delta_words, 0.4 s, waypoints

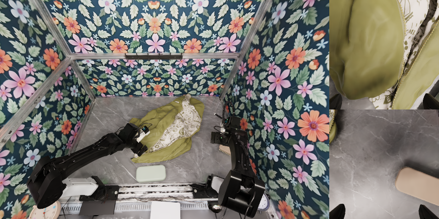R 338 743 370, 8 93 36, 98 -1 -21, 89. L -138 758 358, 36 85 37, 69 2 -73, 92. Camera 857, 0 77 64, 100 0 0

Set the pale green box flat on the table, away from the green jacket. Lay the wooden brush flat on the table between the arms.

R right 7 up 6 near 27 tipnear 10 ccw 3 tipleft 2 close 1 L right 17 up 1 near 41 tipnear 6 cw 10 tipleft 7
